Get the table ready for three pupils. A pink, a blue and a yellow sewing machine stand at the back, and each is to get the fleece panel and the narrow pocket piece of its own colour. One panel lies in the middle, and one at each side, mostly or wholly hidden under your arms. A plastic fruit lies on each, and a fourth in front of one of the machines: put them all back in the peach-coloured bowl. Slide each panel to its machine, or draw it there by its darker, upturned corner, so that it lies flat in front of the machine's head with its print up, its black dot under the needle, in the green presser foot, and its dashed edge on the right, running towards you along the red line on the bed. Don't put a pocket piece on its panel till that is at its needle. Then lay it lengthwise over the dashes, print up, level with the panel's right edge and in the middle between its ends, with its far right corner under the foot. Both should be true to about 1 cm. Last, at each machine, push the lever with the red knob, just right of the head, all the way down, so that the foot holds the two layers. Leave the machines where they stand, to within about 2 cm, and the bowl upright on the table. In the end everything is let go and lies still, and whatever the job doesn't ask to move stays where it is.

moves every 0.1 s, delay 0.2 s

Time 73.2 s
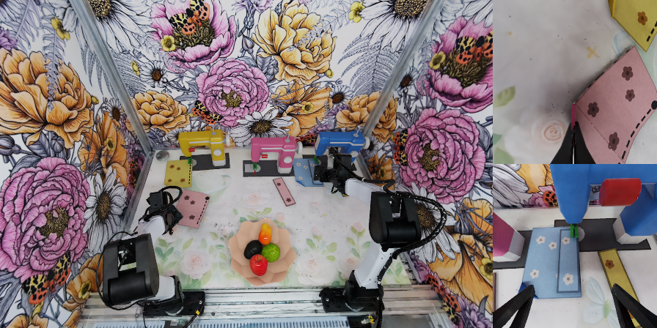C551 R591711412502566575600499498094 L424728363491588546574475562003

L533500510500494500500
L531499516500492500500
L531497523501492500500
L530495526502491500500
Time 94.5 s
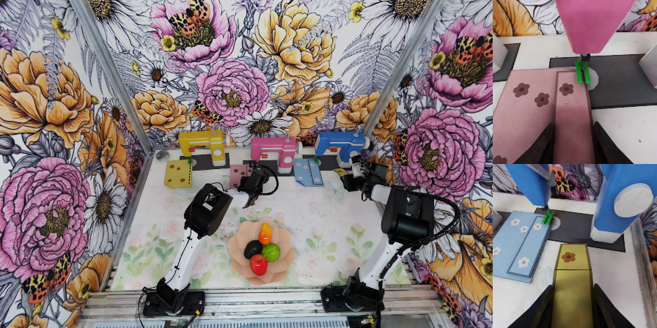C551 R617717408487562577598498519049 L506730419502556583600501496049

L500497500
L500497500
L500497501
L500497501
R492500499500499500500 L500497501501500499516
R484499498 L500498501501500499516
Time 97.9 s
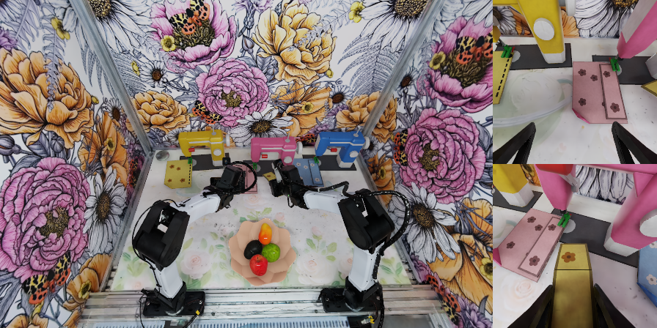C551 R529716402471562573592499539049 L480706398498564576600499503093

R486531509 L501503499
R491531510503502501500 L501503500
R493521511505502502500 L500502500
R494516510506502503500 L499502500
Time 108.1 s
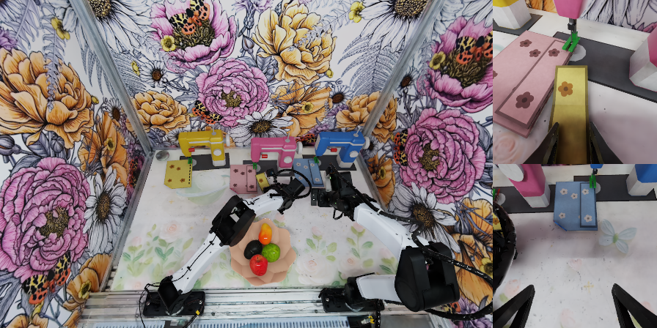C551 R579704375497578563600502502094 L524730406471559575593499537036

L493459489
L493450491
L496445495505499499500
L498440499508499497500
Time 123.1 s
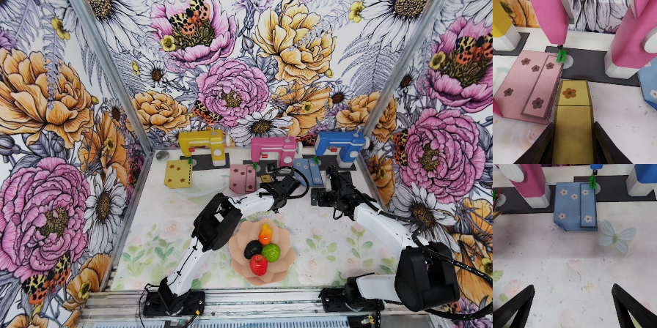C551 R579704375497578563600502502094 L524716399488562578599501514049

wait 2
R503502510502500500495 L491498501
R507504521503500499495 L481495502
R510506533505500499490 L469493504
R511503542507499499490 L464488508
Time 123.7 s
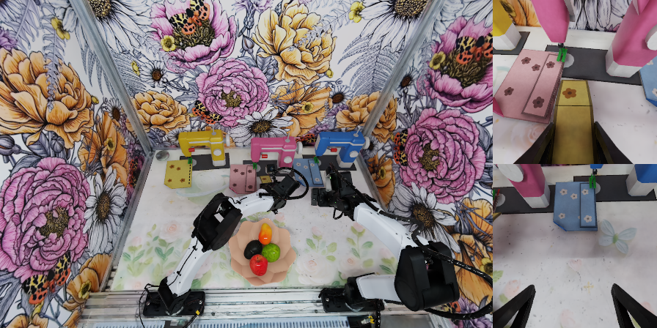C551 R580706376498578562600501501090 L522717398488563577599503514049

R510498548510498499490 L460488512502500497500
R510495550511498499490 L460491513502500497500
R510495550512497499490 L463495511502501497500
R510497549511497499490 L465497510501502497500
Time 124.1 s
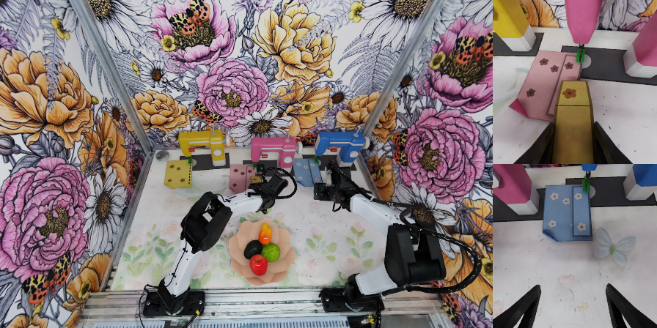C551 R584710388500577564600500500075 L508716399486563577599504515049

R510497549511498499490 L465496510501503497500
R510497549511498498493 L465494511502503497500
R510497549511498498500 L465493512502503497500
R511497548511498498500 L465493511502503497500
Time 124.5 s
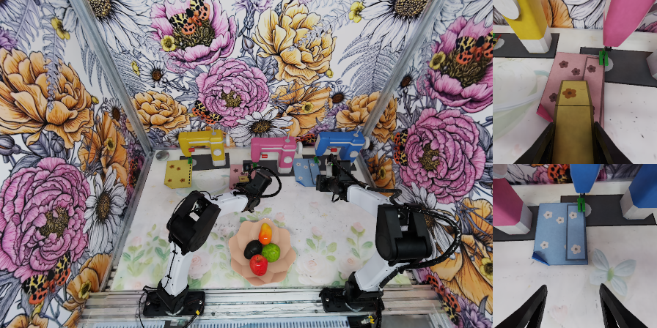C551 R588712402500573569600500500061 L495716400485563576599504515049

R510497545510498499500 L466494511502503497500
R509496541510498499500 L465495510502503497500
R505494528508498499500 L466495511502503497500
R502493516506498499500 L465495511502503497500
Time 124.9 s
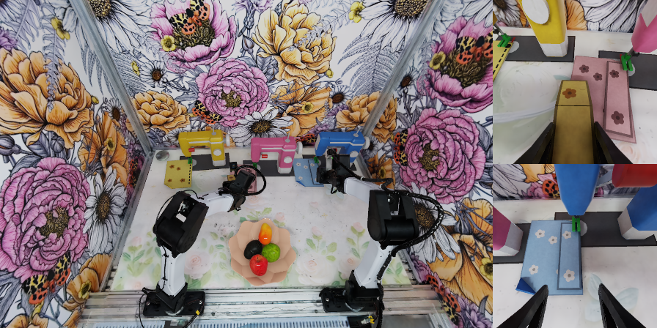C551 R591714414501568573600499500061 L481716401486563576599504516049

R499493509505498499500 L465494511502503497500
R499493507504498499500 L465494510502504497500
R499494507504498499500 L466494510502504497500
R499494506504498500500 L466494511502504497500
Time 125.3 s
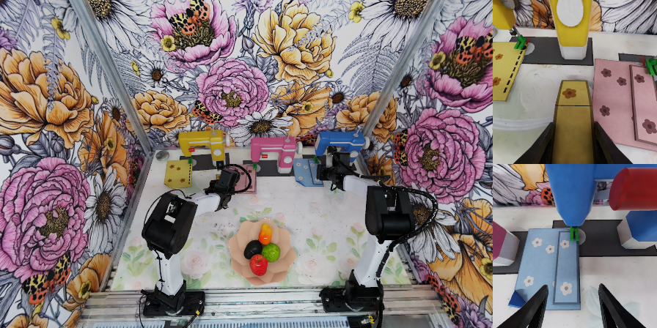C551 R592714417501567575600498500061 L467716403485564575599504516049

R499495505503499500500 L466494511503504498500
R500497504 L466495511503504498500
R501499502 L466494510503504498500
L466493511503505498500
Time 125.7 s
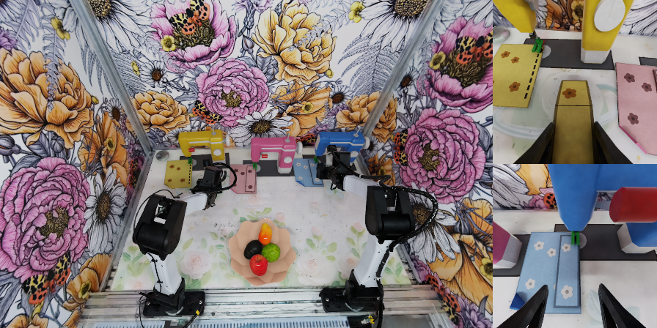C551 R592712418500564577600498502061 L454717404485565575599503516049

L466492511503505498500
L465492511504505498500
L466493512504505498500
L466494513504505498500
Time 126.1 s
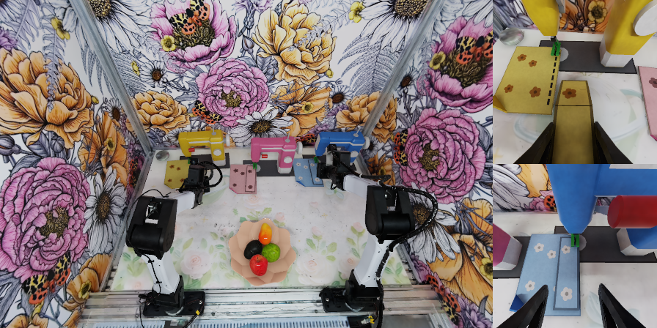C551 R592712419500564577600498502061 L441716406486565575599503516049

L469499518504505498500
L471504522504505498500
L482514529504505498500
L491522533503504498500
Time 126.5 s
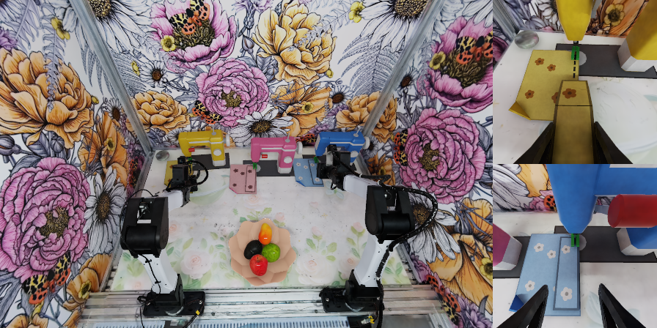C551 R592712419500564577600498502061 L428716407486564575599503516049

L499522532503504499500
L500517529504503499500
L500506524505503499500
L500499520506502498500
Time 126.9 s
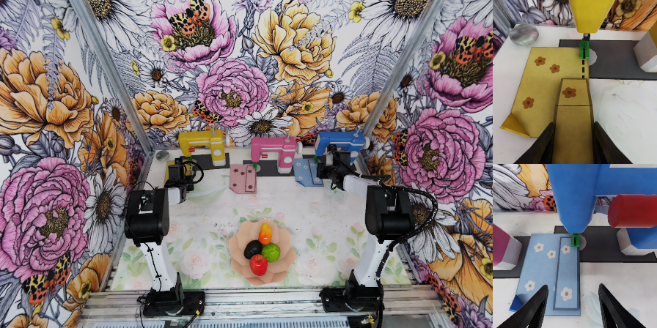C551 R592712419500564577600498502061 L425725413487566574599503515049

L500497516505502498500
L500498514505502498500
L500499513504502498500
L501500512503502498500
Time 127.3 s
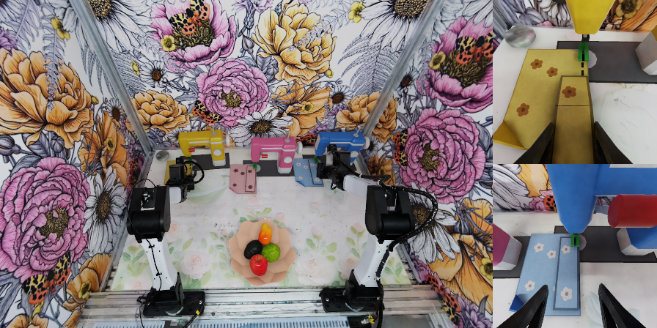C551 R592712419500564577600498502061 L425725415487565575599503514049

L500502516502501499500
L498502519
L497502522
L497503520
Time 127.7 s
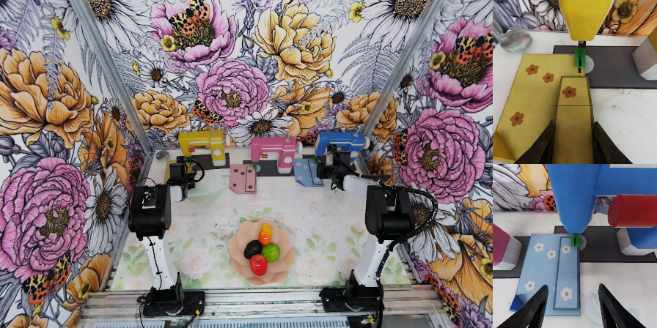C551 R592712419500564577600498502061 L426725419489563577599502513049

L497505512
L498507507
L498509505497500499500
L498509506497500499500
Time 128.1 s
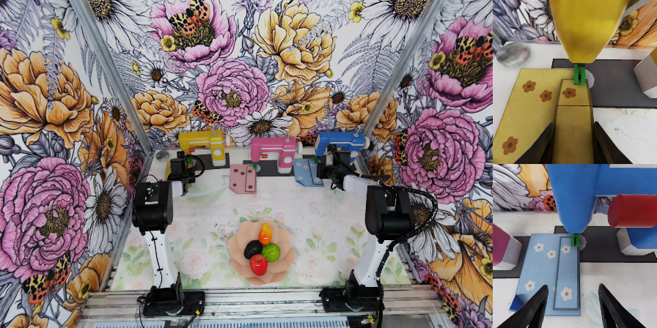C551 R592712419500564577600498502061 L425725426489560579599502513049

L497508506
L497510503497500499500
L497512501497500500500
L497514500497499500500
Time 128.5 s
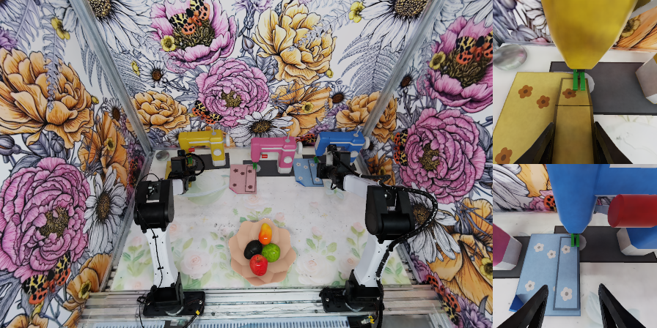C551 R592712419500564577600498502061 L425725429490560579599501512049

L497512499
L497507500
L497503500
L497501500
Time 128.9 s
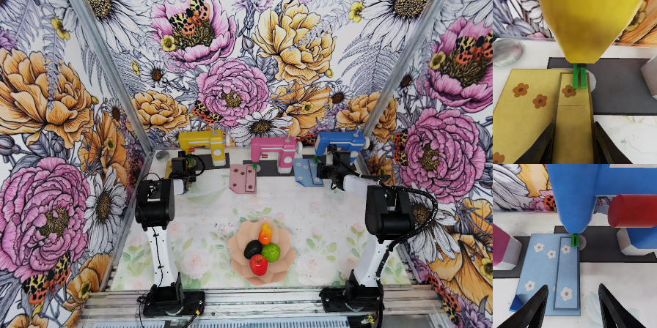C551 R592712419500564577600498502061 L425729429490562578599501512049

L497502500
L497502499
L497502499
L498503499
L498503499
L499502499
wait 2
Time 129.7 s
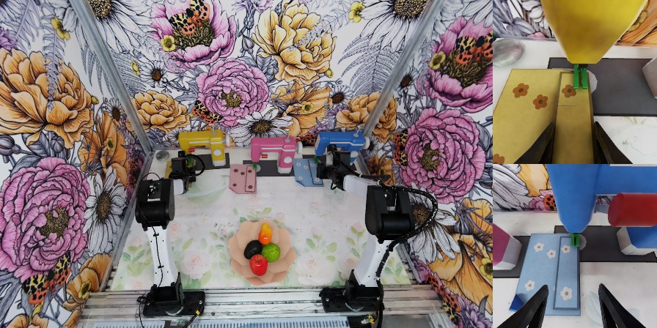C551 R592712419500564577600498502061 L425729429490562578599501512049

hold
hold
hold
hold
hold
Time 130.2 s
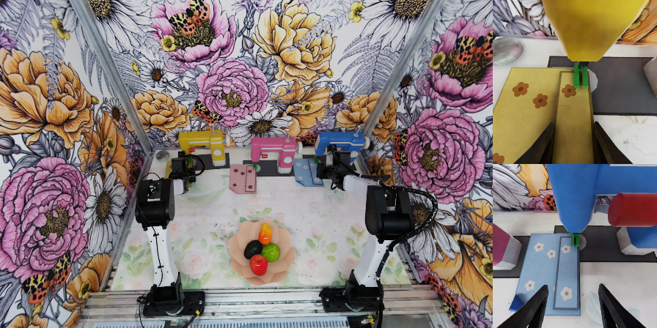C551 R592712419500564577600498502061 L425729429490562578599501512049

hold
L500500500500500500517
L500500500500500500517
L500500500500501500512
hold
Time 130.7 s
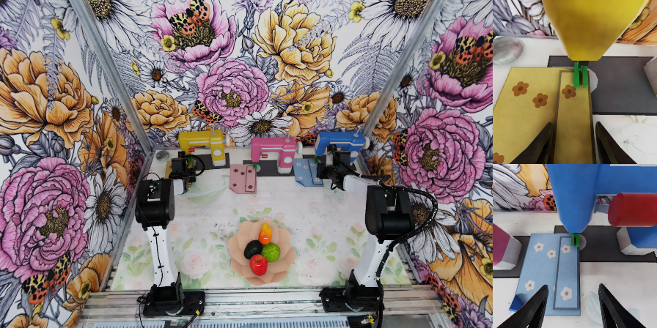C551 R592712419500564577600498502061 L425729429490562577599501512064

L500490499
L501481498
L501469495
L502456492
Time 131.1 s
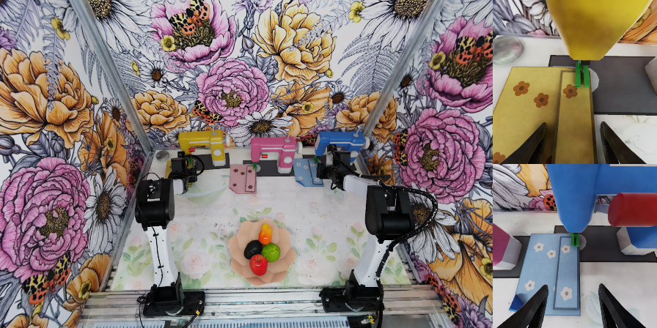C551 R592712419500564577600498502061 L424730428490564576599501513065

L505446488503500500495
L507445483502501500495
L509461481
L509481480
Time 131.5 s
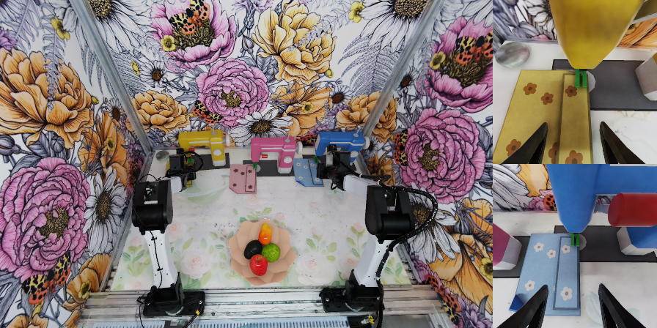C551 R592712419500564577600498502061 L425718427490563577599501512061

L508497480496501500500
L509503481495501500500
L510497483496502500500
L511490485
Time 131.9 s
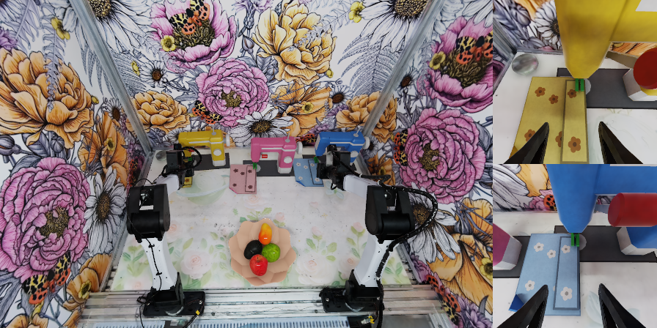C551 R592712419500564577600498502061 L425714423490564576599501512061

L510488488
L508490490
L507494491
L506496491
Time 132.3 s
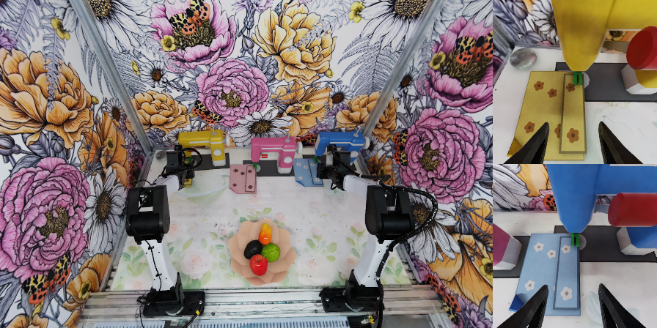C551 R592712419500564577600498502061 L426713422490565575599501512061

L506495492
L506494492
L506493494
L504495497
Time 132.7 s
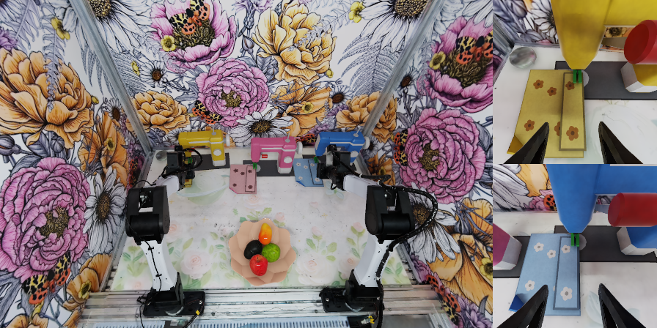C551 R592712419500564577600498502061 L427713420491566575599501511061

L501498499
L499502499
L499502500
L499502500
